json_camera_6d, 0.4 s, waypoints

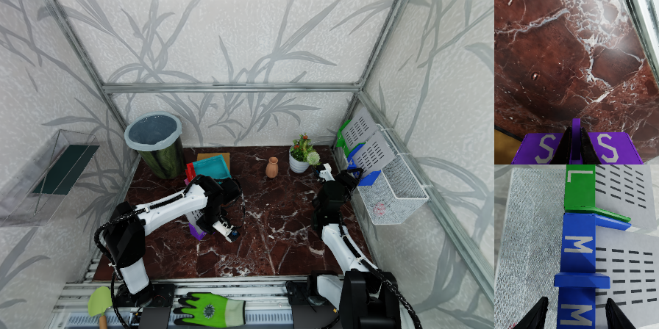R 386 42 732, 81 -49 32, -8 -64 -76, 54. L -131 248 799, -8 70 71, -58 54 -61, 8. Camera 893, 0 -64 -77
{"right": {"position": [0.386, 0.042, 0.732], "rotation": [-0.581, -0.593, 0.557, -0.080, -0.640, -0.764], "gripper": 0.054}, "left": {"position": [-0.131, 0.248, 0.799], "rotation": [0.814, 0.456, -0.360, -0.576, 0.545, -0.610], "gripper": 0.008}}

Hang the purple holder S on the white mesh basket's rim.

{"right": {"position": [0.386, 0.042, 0.732], "rotation": [-0.581, -0.593, 0.557, -0.080, -0.639, -0.765], "gripper": 0.054}, "left": {"position": [-0.138, 0.221, 0.790], "rotation": [0.754, 0.511, -0.413, -0.657, 0.583, -0.478], "gripper": 0.000}}
